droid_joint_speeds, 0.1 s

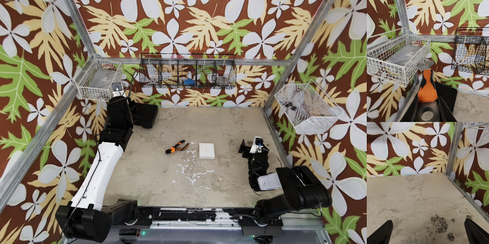R joints 5 86 8 70 20 0, 345 -325 130, 96 -24 -14, -24 -97 5, 95. L joints -7 69 71 -10 -26 0, 401 333 410, 93 33 -14, 32 -95 -8, 27. Camera -116 60 885, 63 0 -78, 1 -100 0

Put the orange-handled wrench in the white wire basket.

[0.00, 0.00, 0.00, 0.00, 0.00, 0.00, 0.00, 0.01, 0.02, 0.10, 0.13, 0.02, -0.01, 0.82]
